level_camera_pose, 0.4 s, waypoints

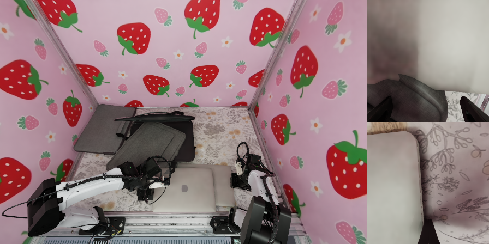R 254 860 274, -15 97 17, 98 17 -10, 0. L -180 811 246, 11 99 12, 7 11 -99, 88. Camera 879, -2 78 63, 100 2 0
R563715318485597517598517490000 L455703311511599512507511401088

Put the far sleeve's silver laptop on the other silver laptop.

L453701311516598514510512401088
